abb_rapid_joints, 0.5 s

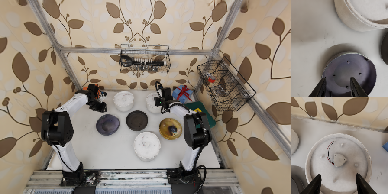R joints 13 105 72 -8 0 1, 497 -189 143, 74 18 -65, 22 -98 -2, 58. L joints -5 109 89 -54 11 10, 417 235 116, 23 -21 -95, -31 -94 13, 40. Camera -117 -52 863, 66 -3 -75, -3 -100 2
T_ROB_R: MoveAbsJ [12.8,105.2,72.0,-7.5,-0.1,0.7], vmax, fine, tool0;
T_ROB_R: g_MoveTo 57.5;
T_ROB_L: MoveAbsJ [-5.4,109.3,88.6,-54.0,10.7,10.2], vmax, fine, tool0;
T_ROB_L: g_MoveTo 40.2;

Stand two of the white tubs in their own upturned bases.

T_ROB_R: MoveAbsJ [12.7,106.5,70.9,-5.6,0.9,0.0], vmax, fine, tool0;
T_ROB_R: g_MoveTo 57.1;
T_ROB_L: MoveAbsJ [-9.3,120.0,96.3,-23.4,28.4,29.6], vmax, fine, tool0;
T_ROB_L: g_MoveTo 56.0;
